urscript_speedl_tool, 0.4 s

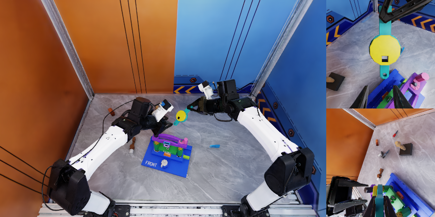R 122 587 516, -78 51 37, 62 71 33, 9. L 16 629 466, 73 54 42, 50 -1 -86, 38. Camera 872, -1 75 66, 100 1 0

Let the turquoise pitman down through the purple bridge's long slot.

speedl(in_tool([-0.003, 0.003, 0.002, 0.00, -0.02, 0.01]), a=5) # right
rq_move(255) # right
speedl(in_tool([0.002, 0.000, 0.000, 0.00, 0.00, 0.00]), a=5) # left
rq_move(148) # left
